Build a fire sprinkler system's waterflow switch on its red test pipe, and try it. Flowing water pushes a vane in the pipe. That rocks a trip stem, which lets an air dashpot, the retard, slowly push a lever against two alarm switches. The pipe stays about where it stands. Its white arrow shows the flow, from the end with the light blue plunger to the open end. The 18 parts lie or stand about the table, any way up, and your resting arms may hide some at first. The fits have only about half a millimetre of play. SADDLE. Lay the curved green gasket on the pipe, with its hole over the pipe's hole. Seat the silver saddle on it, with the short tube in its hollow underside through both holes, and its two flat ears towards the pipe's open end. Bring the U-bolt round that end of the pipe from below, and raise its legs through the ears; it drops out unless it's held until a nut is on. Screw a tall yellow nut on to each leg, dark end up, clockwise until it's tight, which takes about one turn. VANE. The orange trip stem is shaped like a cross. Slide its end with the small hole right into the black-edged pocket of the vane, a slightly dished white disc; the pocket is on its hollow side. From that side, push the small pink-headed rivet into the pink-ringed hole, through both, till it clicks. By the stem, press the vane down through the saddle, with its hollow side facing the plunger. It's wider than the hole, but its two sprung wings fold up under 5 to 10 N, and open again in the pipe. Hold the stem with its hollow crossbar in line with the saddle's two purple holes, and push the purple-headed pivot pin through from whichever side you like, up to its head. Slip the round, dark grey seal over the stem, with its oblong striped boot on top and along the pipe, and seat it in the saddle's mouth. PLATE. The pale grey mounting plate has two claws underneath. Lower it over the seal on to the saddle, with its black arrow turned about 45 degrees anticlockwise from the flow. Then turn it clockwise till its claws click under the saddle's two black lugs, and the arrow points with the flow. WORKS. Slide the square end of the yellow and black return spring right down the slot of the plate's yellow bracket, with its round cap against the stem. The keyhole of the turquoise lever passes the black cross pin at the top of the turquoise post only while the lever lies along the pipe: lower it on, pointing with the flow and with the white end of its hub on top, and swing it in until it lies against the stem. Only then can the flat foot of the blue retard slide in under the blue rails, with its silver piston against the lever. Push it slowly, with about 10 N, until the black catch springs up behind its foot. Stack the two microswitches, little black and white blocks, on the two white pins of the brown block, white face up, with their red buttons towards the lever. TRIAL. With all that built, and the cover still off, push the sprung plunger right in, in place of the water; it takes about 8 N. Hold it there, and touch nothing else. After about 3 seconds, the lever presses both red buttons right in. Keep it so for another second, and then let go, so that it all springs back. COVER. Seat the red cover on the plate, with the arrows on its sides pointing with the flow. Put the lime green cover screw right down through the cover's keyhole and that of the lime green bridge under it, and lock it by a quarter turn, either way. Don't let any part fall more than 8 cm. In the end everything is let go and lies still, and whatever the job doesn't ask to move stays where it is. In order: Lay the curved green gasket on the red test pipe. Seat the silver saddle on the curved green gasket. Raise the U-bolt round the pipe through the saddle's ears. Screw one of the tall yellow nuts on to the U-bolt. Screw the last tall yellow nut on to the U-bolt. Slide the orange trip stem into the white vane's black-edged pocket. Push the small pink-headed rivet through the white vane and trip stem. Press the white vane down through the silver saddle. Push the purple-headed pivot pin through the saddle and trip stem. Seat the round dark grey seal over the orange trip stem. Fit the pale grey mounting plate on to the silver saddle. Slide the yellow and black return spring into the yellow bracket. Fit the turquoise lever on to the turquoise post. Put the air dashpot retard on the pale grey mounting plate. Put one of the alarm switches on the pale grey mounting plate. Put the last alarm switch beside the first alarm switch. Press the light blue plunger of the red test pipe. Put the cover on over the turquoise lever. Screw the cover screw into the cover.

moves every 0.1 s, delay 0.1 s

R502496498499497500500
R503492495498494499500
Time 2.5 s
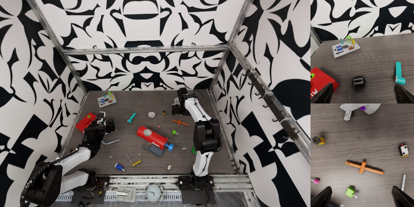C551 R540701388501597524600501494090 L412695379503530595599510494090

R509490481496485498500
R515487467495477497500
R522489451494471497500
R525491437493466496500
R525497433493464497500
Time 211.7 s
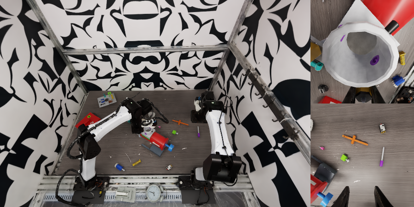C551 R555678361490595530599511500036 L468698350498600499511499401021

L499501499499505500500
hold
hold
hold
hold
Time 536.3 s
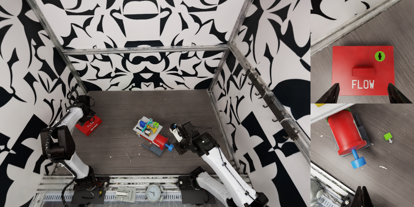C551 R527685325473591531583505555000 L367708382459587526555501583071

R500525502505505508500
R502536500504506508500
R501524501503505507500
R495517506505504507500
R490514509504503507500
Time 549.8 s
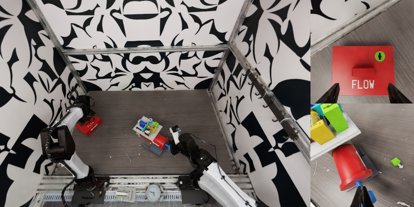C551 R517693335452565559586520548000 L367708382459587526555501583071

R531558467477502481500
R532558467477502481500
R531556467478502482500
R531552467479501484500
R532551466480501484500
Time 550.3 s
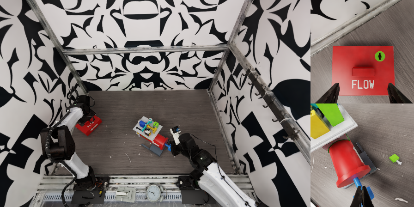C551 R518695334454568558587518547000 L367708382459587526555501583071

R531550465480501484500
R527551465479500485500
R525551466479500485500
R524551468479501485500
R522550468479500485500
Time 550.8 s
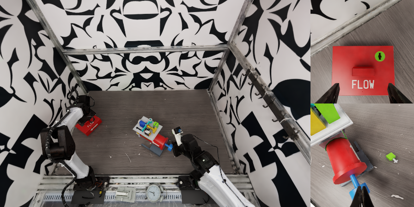C551 R521695333455567559587517546000 L367708382459587526555501583071

R522550469479501485500
R523550469479501485500
R522546471480501486500
R520536474483501488500
R516527478486501490500
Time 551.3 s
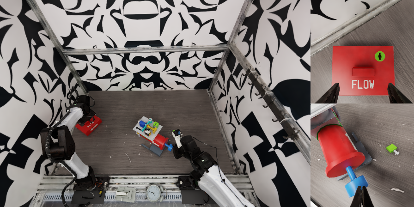C551 R522701330459574554588516545000 L367708382459587526555501583071

R513521481488501492500
R511518484490501493500
R510514487492501495500
R507510490494501497500
R505506493496500498500
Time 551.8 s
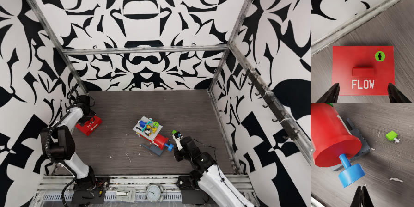C551 R525706327464580547589514544000 L367708382459587526555501583071

R502503496
hold
hold
R499498501
R499498501
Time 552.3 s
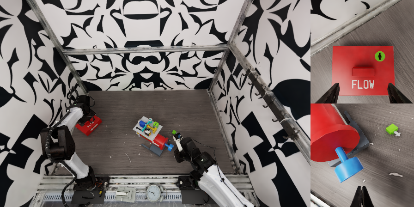C551 R526707325466583545589514543000 L367708382459587526555501583071

R499498501
R498498501
R498498501
R498498501
R498498501
R498498501
R503497505 L498507501
R507496510 L495513502
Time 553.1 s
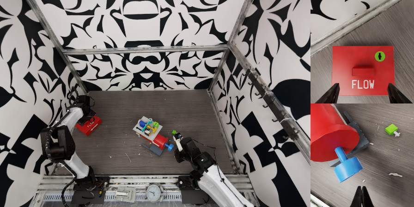C551 R527707325466583545589514543000 L367708382459587526555501583071

R516494524501500500514 L493520503500499501500
R519492534501497499505 L492527504
R516489545497491494509 L491529504
R509486551495483490500 L491527505
R501487554491476485517 L491522505
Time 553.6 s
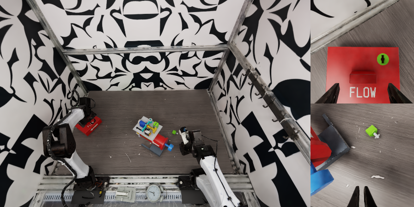C551 R536708336472587540592513536009 L365715382459587526554501584071

R500492553488474482511 L492519505
R500498547484474477517 L494514503
R501502540481475473511 L496511501
R499508531477475470517 L498508500
R500512523474476468512 L498508499
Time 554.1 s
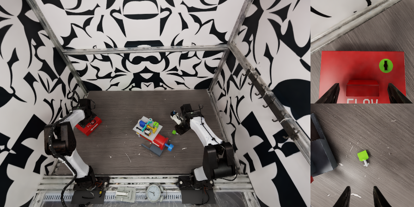C551 R533706361485598516579502562035 L364718384458587527554500584071

R500515515473477468509 L498509498
R499516510472477467500 L498509498
R497518498476483473500 L498508498498501499460
R495520490480487478500 L499505499498501499460
R499516478485493485500 L500502500499501499460
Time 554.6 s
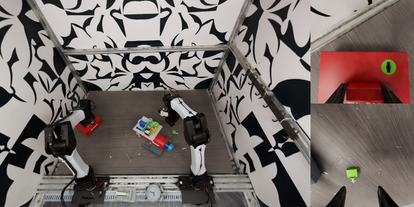C551 R525713375515599493558497581046 L363720384458587526554501584049

R501512478490497490500 L501501500499500500460
R504506482493499493500 L501501500499500500460
R507505484493500493500 L501501500499500500460
R507503488495501494500
R507502488495501494500
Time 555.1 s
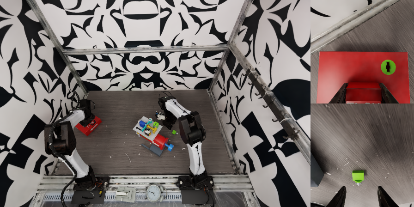C551 R523716373522597488553499585046 L363720384458587527555501584046

R507502488495501495500
R506502488494501495500
R506502488494501495500 L501501499
R505502490495501496500 L501501498
R503503494497500498500 L500501498
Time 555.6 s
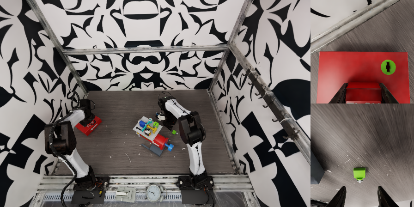C551 R524716371525596485554499584046 L363720384458587527555501584046

R502502497 L500501498
R501502499 L500501498
hold
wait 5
R501506501 L500494499
R503511500 L500487499
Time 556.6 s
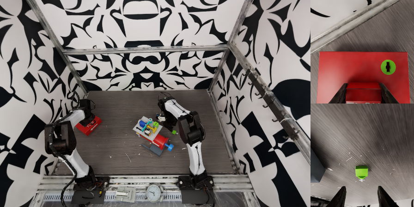C551 R525716369526595483554500584046 L363720384458587527555501584046

R503517500500500500500 L502471499
R502519501 L505455499
R501517503 L513436498
R502515504 L521421498505500501490
R501512506 L532414493506504501490
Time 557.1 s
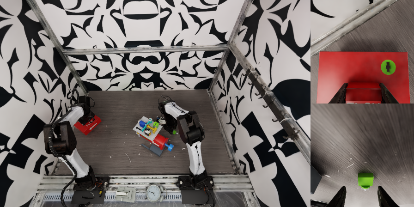C551 R526723367527594481554502584046 L365712383460589521555505583046

R502512506 L538414487506508501490
R502511506 L544421481504513501490
R502511505 L548429479503518500490
R501507506 L553436478503522500490
R501503506 L556439477503526500490
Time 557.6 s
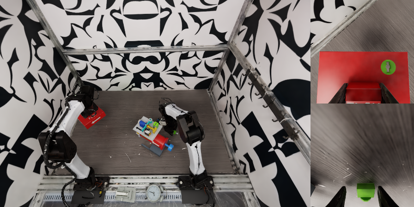C551 R527727366527594481554501584046 L383687381464589530568503573046

R501501505 L560442477503529499490
R501500505 L562444478504531498490
R501500504 L563449477504533498490
R501499504 L564452476504534498490
R501499504 L565455476504535497490
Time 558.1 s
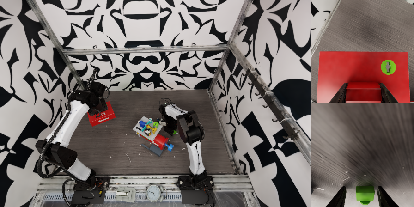C551 R527728367527595482554501584046 L409671376478589540591505541046

R501499504 L566456477504535497490
R501500504 L567461477504535497490
R500500504 L569467478503536497490
R500500504501501500460 L570476479501536498490
R500500504501501500460 L571479480501536498490
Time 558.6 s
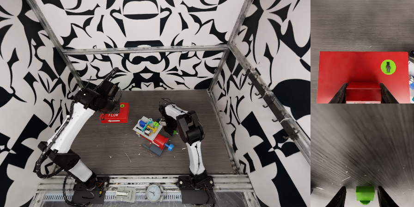C551 R527728367527595482553501585036 L438658368499588547600503496046

R499499501500500501475 L572481480502535497490
R498499500500500501476 L572483479503535496490
R498499500500500501476 L567488480503530496490
R498499500500500501476 L563492481503526495490
R498499500 L556503484503517495490
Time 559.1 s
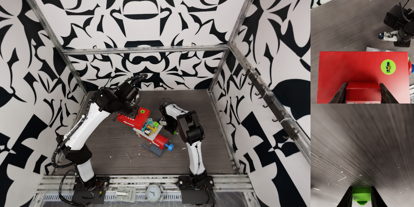C551 R527728368527595483554500584025 L467656361518589541589503455046

R498499500 L551511486503510495490
R498499500 L537511493504504493490
L526509501504501492490
L514499507505498491490
L507489506505498492490
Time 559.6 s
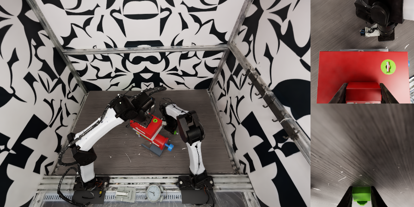C551 R527728368527595483554500584025 L483666355521591537582504443046

L503484503505499492490
L502483501504499493490
L501483501504499493490
L501480501504499493490
L501481501504499493490
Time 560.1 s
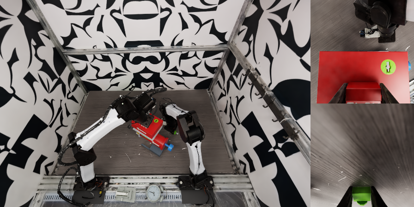C551 R527728368527595483554500584025 L484668356522590537582504444046

L501482501504499493490
L501486501503499495490
L501493501502500497490
hold
L502503501
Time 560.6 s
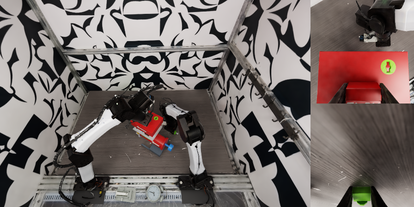C551 R527728368527595483554500584025 L484662356527587541583500445046

L501504500
L500504500
L500504500
L500504500
L500503500
L500502500
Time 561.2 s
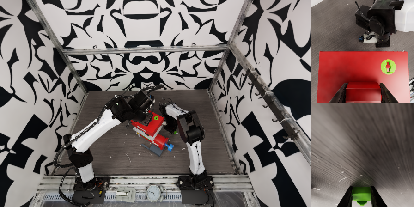C551 R527728368526595483554500584025 L484663356527587541583500445046

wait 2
L500504501
L499507502499500501490
L499510502498500501490
L499509502
L499509502
L500508501
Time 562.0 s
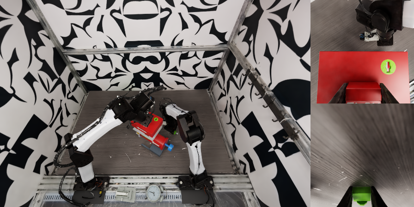C551 R527728368526595483554500584025 L483667356525589539583501445046

L500503500
L500499500501501496490
L499497500501501496490
L499497500501501496490
L500497499502501497490
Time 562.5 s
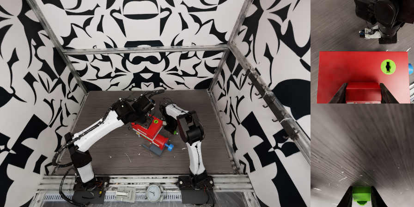C551 R527728368526595483554500584025 L483672356524589538584501445046

L501496497502501497490
L501495497502501498490
L501495497502501498490
L499495498
L498496497
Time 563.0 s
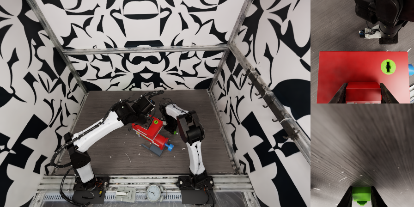C551 R527728368526595483554500584025 L483674357524589538584501445046

L499495498
L499494498
L499494498
L499495498
L499495498
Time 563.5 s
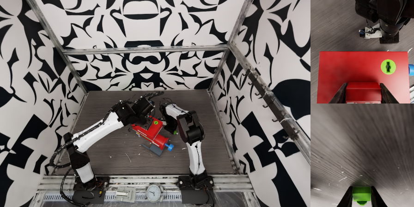C551 R527728368526595483554500584025 L483676356524589538584501445046

L499495498
L499495497
L498495497
L498495497
L498495497
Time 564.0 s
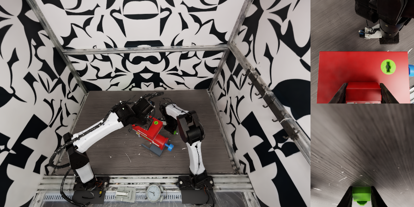C551 R527728368526595483554500584025 L483676357525589538584500445046

L498494497
L498494497
L498494497
L498494497
L498495497
L498496497
L499498498
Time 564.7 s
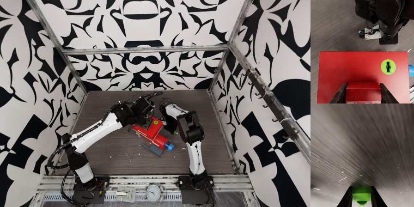C551 R527728368526595483554500584025 L483675356526588539584500445046

hold
L500502500
L500502500
L500502500
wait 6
L500502499
L500503499
L500503499
L500504499
L500505499
L500506499
L500506499
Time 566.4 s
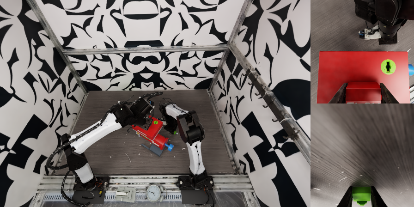C551 R527728368526595483554500584025 L483674356526588540583500445046

L500505499
L500505499
L500505499
L500505499
L500504498
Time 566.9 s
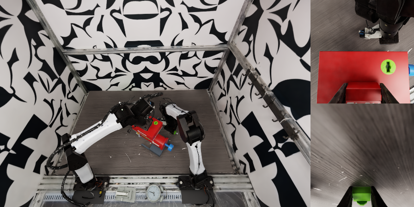C551 R527728368526595483554500584025 L483676356526588540583501445046

L499504498
L499504498
L499503498
L499503498
L499503498
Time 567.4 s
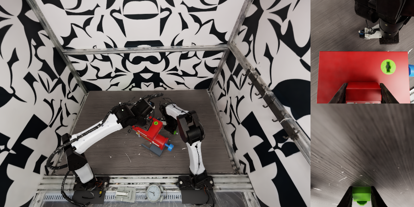C551 R527728368526595483554500584025 L483677356526588540583501445046

L499503498
L499503498
L499503498
L499502498
L499502498
L499502498
L499502498
